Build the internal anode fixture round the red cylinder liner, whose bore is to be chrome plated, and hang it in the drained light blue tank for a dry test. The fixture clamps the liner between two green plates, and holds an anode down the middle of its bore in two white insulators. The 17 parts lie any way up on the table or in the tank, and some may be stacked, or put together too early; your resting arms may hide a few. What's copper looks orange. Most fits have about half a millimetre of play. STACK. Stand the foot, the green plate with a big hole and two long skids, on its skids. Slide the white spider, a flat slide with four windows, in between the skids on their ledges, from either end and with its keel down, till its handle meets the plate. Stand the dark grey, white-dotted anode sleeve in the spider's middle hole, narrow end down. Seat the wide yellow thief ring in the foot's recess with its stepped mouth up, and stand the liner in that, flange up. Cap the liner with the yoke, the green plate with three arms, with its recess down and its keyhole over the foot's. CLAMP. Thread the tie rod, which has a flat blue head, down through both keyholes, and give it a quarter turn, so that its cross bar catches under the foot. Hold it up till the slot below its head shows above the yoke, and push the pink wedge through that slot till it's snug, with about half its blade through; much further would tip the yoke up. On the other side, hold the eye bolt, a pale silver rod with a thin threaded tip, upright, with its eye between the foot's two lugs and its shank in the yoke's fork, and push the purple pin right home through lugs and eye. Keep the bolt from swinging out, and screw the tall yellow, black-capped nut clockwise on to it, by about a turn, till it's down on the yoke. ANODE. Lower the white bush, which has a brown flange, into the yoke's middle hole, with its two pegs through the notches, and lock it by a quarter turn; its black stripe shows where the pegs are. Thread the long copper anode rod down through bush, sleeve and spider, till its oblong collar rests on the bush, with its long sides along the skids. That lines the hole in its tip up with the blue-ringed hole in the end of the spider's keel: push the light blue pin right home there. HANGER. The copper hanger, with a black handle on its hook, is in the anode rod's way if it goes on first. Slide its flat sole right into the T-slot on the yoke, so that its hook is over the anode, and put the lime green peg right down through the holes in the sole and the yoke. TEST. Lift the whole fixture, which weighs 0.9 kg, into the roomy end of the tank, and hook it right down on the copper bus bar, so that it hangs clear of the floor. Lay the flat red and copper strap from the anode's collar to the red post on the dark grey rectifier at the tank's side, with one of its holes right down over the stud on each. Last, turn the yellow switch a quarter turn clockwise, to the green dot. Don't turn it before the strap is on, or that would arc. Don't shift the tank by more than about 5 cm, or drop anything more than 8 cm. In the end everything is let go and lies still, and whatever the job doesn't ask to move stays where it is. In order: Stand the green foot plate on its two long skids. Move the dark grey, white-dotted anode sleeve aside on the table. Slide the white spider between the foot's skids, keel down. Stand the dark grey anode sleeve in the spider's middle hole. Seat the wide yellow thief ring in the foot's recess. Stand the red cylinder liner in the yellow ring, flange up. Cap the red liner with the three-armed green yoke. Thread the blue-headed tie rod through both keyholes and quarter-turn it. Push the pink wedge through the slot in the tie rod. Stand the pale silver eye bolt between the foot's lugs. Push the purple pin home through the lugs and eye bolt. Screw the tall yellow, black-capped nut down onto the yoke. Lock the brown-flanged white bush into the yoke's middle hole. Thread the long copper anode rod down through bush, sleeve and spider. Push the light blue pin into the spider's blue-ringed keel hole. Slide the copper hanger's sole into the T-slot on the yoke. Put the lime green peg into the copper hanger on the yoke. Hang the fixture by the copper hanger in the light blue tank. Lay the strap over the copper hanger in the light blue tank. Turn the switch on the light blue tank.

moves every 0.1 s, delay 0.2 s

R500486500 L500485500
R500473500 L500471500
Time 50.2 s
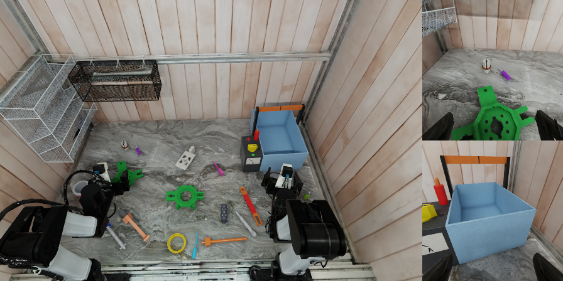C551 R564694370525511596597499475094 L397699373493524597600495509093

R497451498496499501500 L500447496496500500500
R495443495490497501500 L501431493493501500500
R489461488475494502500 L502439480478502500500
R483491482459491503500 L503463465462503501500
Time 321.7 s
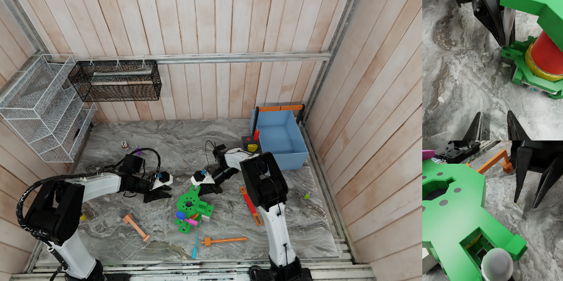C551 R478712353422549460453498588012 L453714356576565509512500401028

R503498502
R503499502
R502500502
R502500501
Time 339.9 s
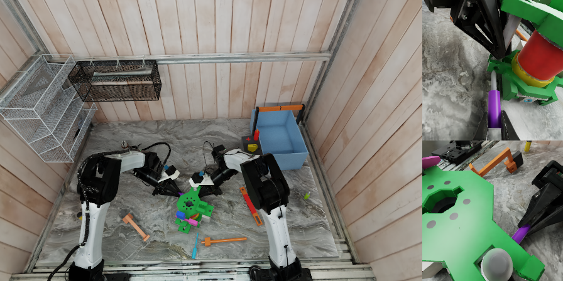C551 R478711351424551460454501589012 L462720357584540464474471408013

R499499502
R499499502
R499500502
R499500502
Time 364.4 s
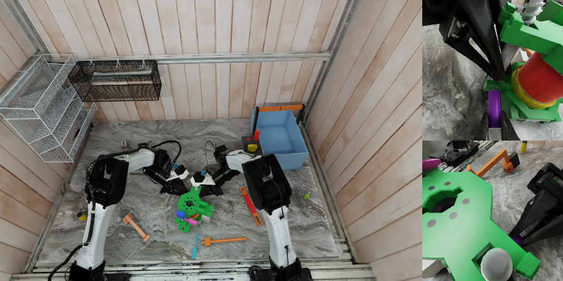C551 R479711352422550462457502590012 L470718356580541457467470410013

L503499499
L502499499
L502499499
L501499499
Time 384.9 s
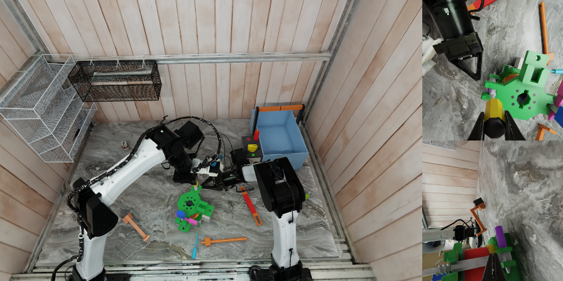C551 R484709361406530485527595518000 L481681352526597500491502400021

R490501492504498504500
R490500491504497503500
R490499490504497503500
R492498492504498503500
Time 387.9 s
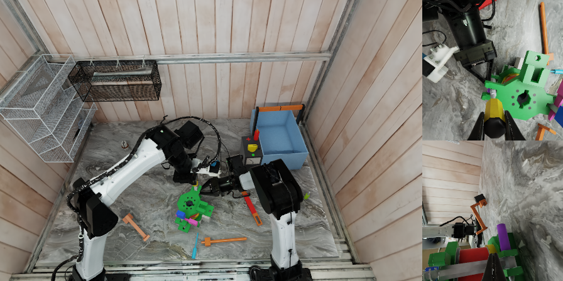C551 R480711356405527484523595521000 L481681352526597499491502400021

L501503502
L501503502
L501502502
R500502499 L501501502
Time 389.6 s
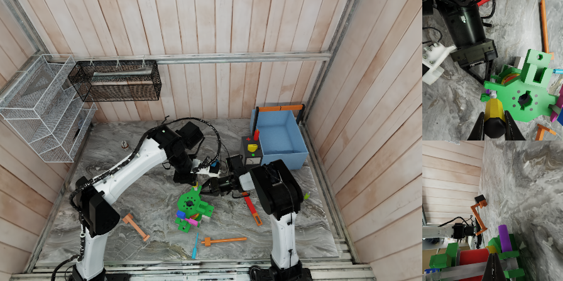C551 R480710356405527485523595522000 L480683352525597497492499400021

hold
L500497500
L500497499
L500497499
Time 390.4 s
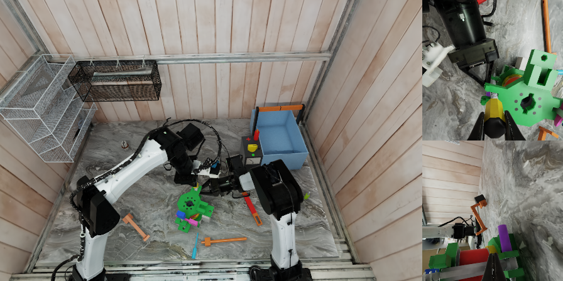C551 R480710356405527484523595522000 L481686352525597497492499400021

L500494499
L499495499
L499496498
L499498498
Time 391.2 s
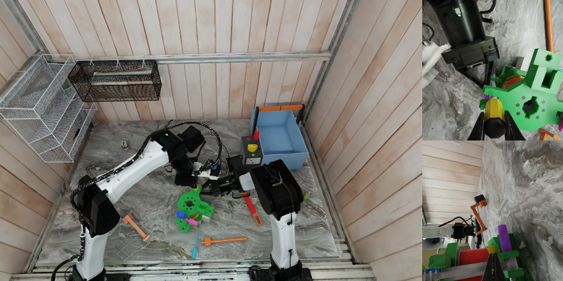C551 R480711356405527484523595522000 L481689352524597496492498400021

L500500500
L501500500
L500502500
L500503500
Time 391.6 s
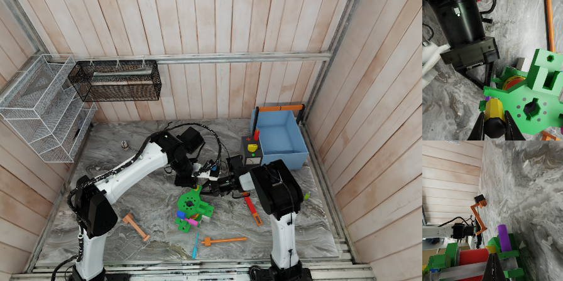C551 R480711356405527485524595522000 L481690352526597497491499400021

L500500500500500500490
hold
hold
hold
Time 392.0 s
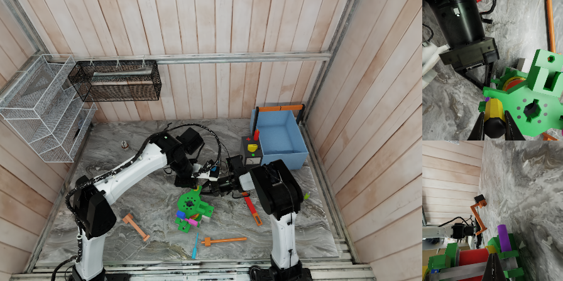C551 R480711356405527485524595522000 L481690352526596497491500400021

L500500500500500500520
L500500500500500500520
L500501500500500500517
hold
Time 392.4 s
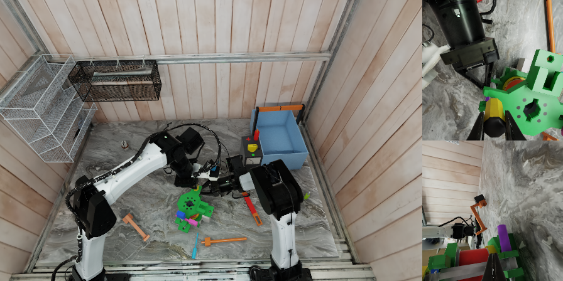C551 R480711356405527485524595522000 L481689352526596497491500400030

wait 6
L500501500498492501500
L500502499495483503500
L500502499492470505500
L499502499489460506500
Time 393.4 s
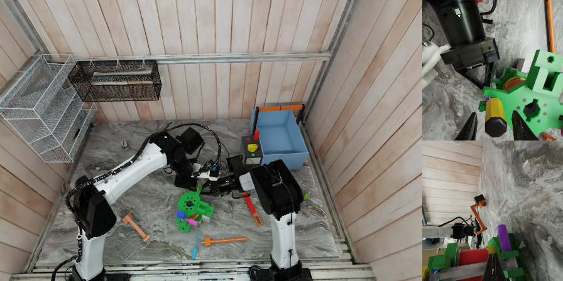C551 R480711356405527485524595522000 L481690352526596497494499400039

L498501501489453508500
L497500500489450508500
L497500499490449509500
L496501498490448509500
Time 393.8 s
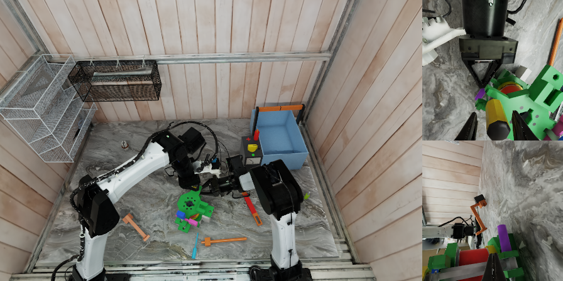C551 R480711356405527485524595522000 L481690352524597497529490405039

L496501499490447510500
L495502500491446510500
L494502500492446510500
L493502499493446510500
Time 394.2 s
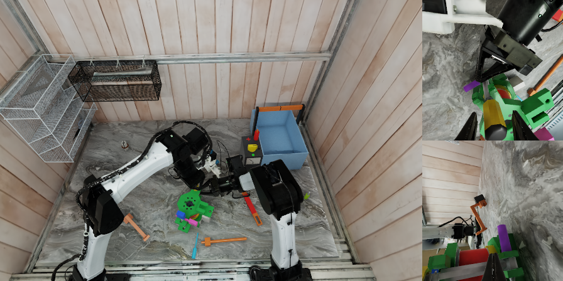C551 R480711356405527485524595522000 L482690352519598497571484431039

L494501499494446510500
L494501499495445510500
L494502499495445510500
L493502498496445510500
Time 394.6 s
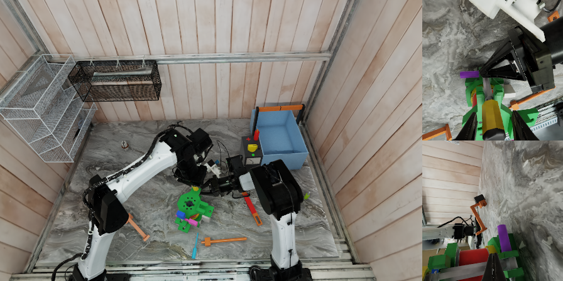C551 R480711356405527485524595522000 L482691352514599497596486475039

L493502499497445510500
L492502499497445510500
L492502499498451510500
L491502498499457509500
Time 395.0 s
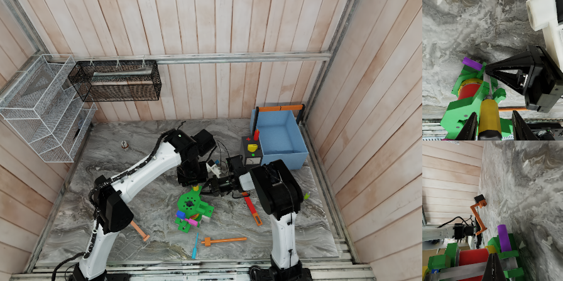C551 R480711356405527485524595522000 L483691352509600498596492525039

L491502497500470508500
L491501497500482507500
L492501498500490506500
L492500498500494505500
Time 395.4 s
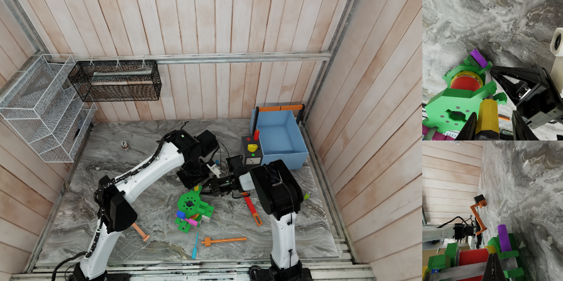C551 R480711356405527485524595522000 L483691353505600499581496559039

L493501498500496505500
L493501498501498505500
L494501499501499504500
L496501499500500503500
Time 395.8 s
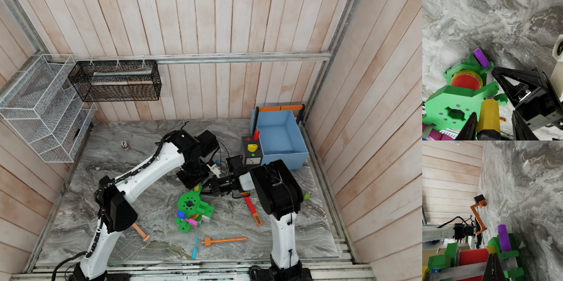C551 R480711356405527485524595522000 L482691353504600499577497564039

L497501499
hold
hold
hold
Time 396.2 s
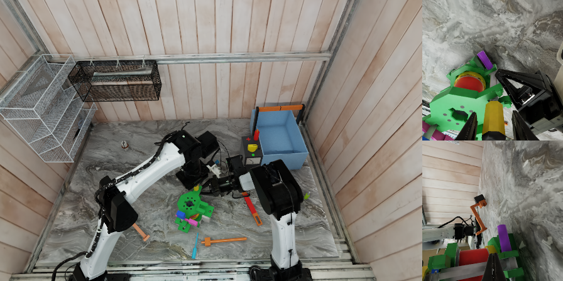C551 R480711356405527485524595522000 L481692352501600499577500564039

hold
L501500500500500500461
L501500500500500500461
L500500500500500500480
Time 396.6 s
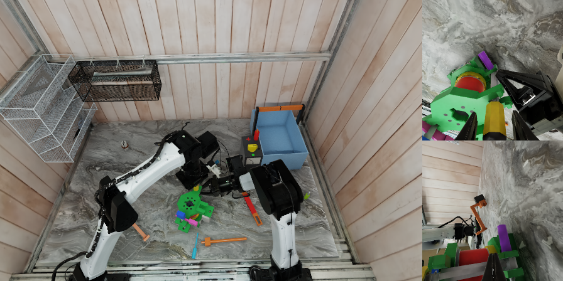C551 R480711356405527484524595522000 L481692352501600499577500564030

L501500500500500500480
L501500500500500500480
hold
hold
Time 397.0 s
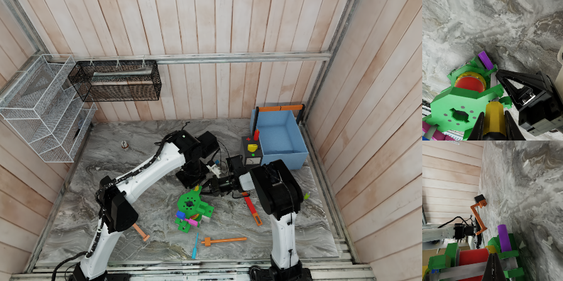C551 R480711356405527484523595522000 L481692352501600499577500564021

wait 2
L500500500501522500490
L500500500501545500490
L500500500501564500490
L499501499501573501490
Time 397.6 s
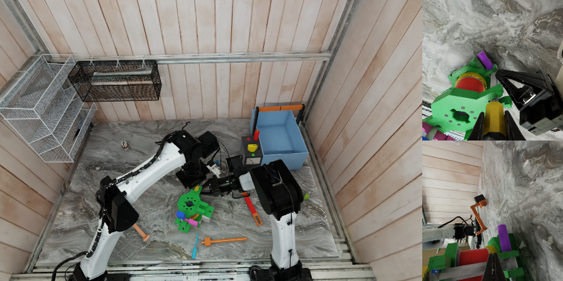C551 R480711356405527484523595522000 L481692352500600499582500558021

L499501499501578501490
L498501499501581501490
L498501499501582501490
L498502499501583501490
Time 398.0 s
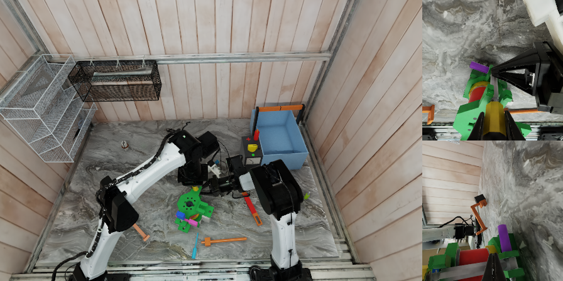C551 R480711356405527484523595522000 L481692352500600500600500495021

L498502499501583502490
L498502499501583501490
L498501499501583501490
L498501499501583501490
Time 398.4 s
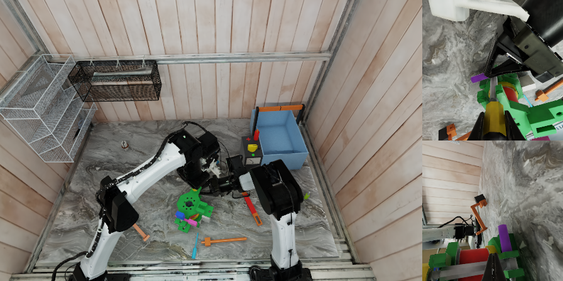C551 R480711356405527484523595522000 L480692352499600500568500427021

L498501499501583501490
L497501499501583501490
L497501499501583501490
L497501500501583501490
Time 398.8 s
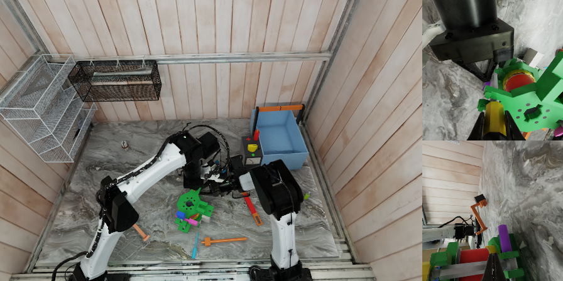C551 R480711356405527484523595522000 L480692352499600501496501400021

L497501499501583501490
L497501500501583501490
L497500500501560501490
L497500500501538501490
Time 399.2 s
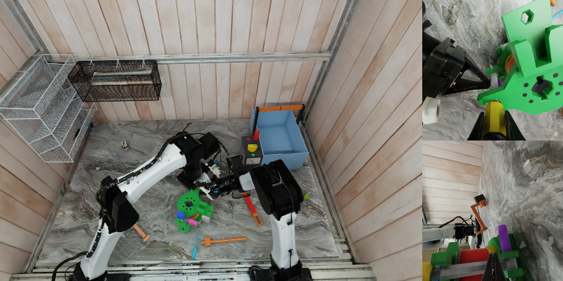C551 R480710356405527484523595522000 L480693352500600501427500432021

L498500500500520500490
L497499500500511500490
L497499500500506500490
L498499500500504500490
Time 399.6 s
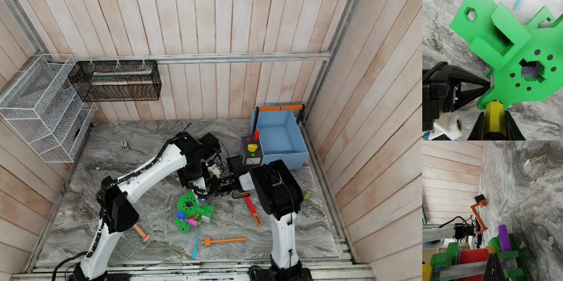C551 R480710356405527484523595522000 L480693352499600501407500464021

L498499500
hold
hold
hold
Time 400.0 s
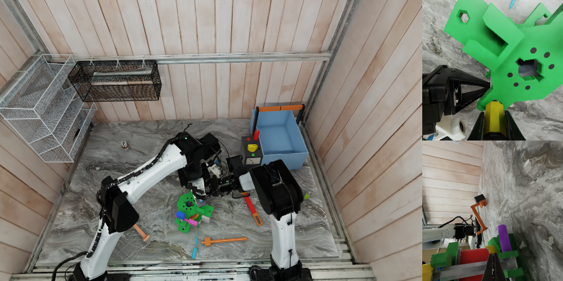C551 R480710356405527484523595522000 L480693352499600501405500469021

hold
hold
hold
hold
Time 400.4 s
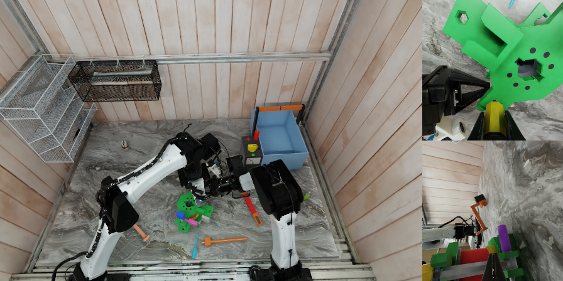C551 R480710356405527484523595522000 L480693352499600501405500470021

L499499500500499500514
L499499500500499500513
L500499500500499499511
L501497501
L502497500
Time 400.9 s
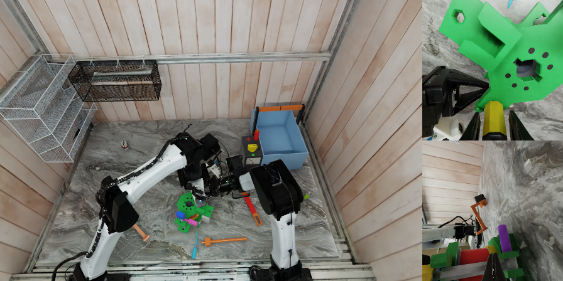C551 R480710356405527484523595522000 L480694352498600500405499470032

L502496500
L502496499
L502496499
L502497499
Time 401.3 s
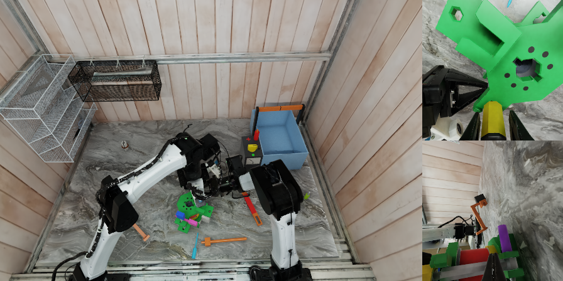C551 R480710356405527484523595522000 L479694352498600500405498469032

L502498499
L502500499500478499500
L502500499499455499500
L501500499499437499500
